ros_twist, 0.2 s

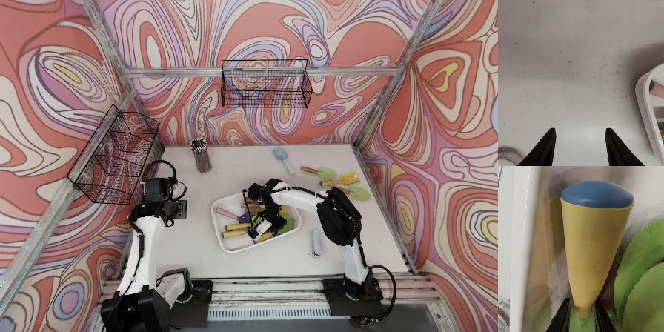R 207 -30 43, -27 -6 -96, 77 59 -26, 24. L 257 340 163, 48 2 -88, 4 -100 0, 50. Camera -122 64 892, 63 0 -78, -1 -100 -1

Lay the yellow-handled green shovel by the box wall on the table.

right_twist: {linear: {x: -0.002, y: -0.001, z: 0.004}, angular: {x: 0.00, y: 0.00, z: 0.00}}
right_gripper: {position: 0.020}
left_twist: {linear: {x: 0.000, y: 0.000, z: 0.000}, angular: {x: 0.00, y: 0.00, z: 0.00}}
left_gripper: {position: 0.050}
